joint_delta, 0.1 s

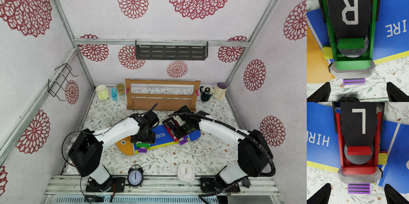R joints 34 90 62 -48 1 7, 272 -121 96, 24 13 -96, 47 -88 0, 82. L joints -43 91 64 -59 -2 -41, 212 107 97, 9 -4 -100, -7 -100 3, 86. Camera -140 60 876, 64 -1 -77, 0 -100 1

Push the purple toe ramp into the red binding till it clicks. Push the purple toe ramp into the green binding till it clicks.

R490602632308484575504 L500503503449518828499
